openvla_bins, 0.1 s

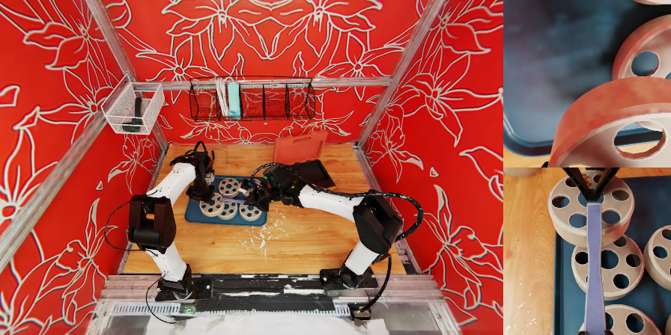R -17 139 825, -77 31 56, 14 -77 62, 12. L -202 144 877, 2 63 78, 97 18 -17, 41. Camera 865, -2 -64 -77

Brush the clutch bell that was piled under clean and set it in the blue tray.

124 123 133 127 131 126 0 128 128 128 128 132 133 57
